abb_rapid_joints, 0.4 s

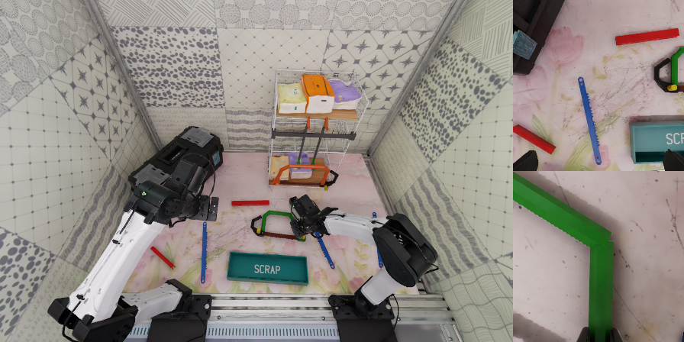R joints 35 94 47 -21 6 11, 285 -121 30, 35 14 -93, 38 -93 0, 15. L joints -27 66 86 -83 -12 -19, 221 232 298, 46 -4 -89, -9 -100 0, 93. Camera -119 62 894, 63 -1 -78, 0 -100 1
T_ROB_R: MoveAbsJ [35.5,94.5,47.4,-21.0,5.6,11.4], vmax, fine, tool0;
T_ROB_R: g_MoveTo 15.3;
T_ROB_L: MoveAbsJ [-27.2,66.2,86.1,-83.4,-11.6,-19.0], vmax, fine, tool0;
T_ROB_L: g_MoveTo 93.0;

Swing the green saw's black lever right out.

T_ROB_R: MoveAbsJ [34.7,96.1,46.1,-15.3,5.9,11.8], vmax, fine, tool0;
T_ROB_R: g_MoveTo 0.0;
